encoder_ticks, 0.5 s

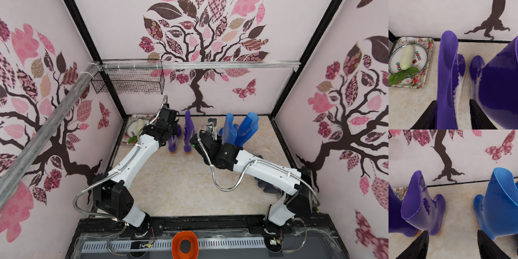R joints 59 94 88 -37 52 41, 329 -15 295, 91 -3 -41, -6 -100 -7, 61. L joints -25 90 85 -39 -21 -17, 419 183 264, 77 5 -64, 5 -100 -2, 43. Camera -123 60 882, 64 -1 -77, -2 -100 0
2714,3118,3052,1632,2644,2510,61,1763,3074,3019,1599,1810,1852,43

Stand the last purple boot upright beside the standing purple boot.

2714,3118,3052,1632,2644,2510,62,1706,2992,3073,1464,1752,1801,43
